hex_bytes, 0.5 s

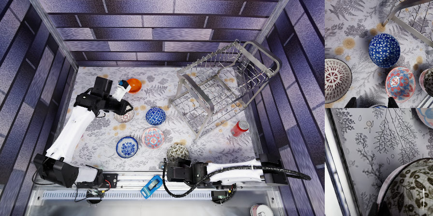R 78 931 151, -30 88 37, 24 -31 92, 5. L -157 755 396, 52 80 31, 79 -31 -53, 37. Camera 980, 1 89 46, 100 -1 0

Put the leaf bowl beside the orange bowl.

9119015CD81A81B7ADFFF8008008008008008009CC
